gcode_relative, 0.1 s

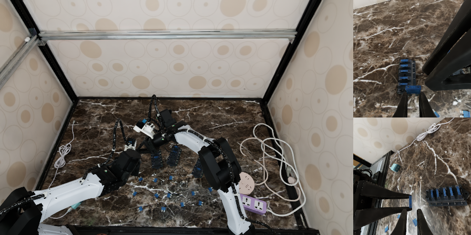R 347 86 136, -22 87 -44, 82 -8 -57, 15. L 318 118 115, 74 -2 -67, -16 -98 -15, 15. Camera -100 -74 929, 62 -1 -79, -2 -100 -1

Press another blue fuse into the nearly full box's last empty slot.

T1 G91 G1 X0.0 Y0.0 Z0.0 A0.0 B0.0 C0.0 S16.0
T2 G91 G1 X-0.4 Y0.5 Z-0.2 A0.0 B0.0 C0.0 S9.3
